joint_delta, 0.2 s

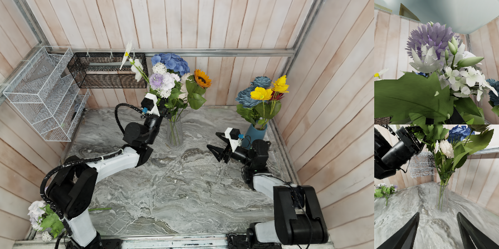R joints 1 81 28 52 -54 -1, 345 -168 226, 58 82 -1, 82 -58 -2, 71. L joints -35 105 67 72 -7 8, 435 21 416, 74 -38 55, -42 -91 -5, 12. Camera -117 -42 901, 63 -2 -77, -3 -100 0

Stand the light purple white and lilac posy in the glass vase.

R500500500500500500499 L500542464560499490495
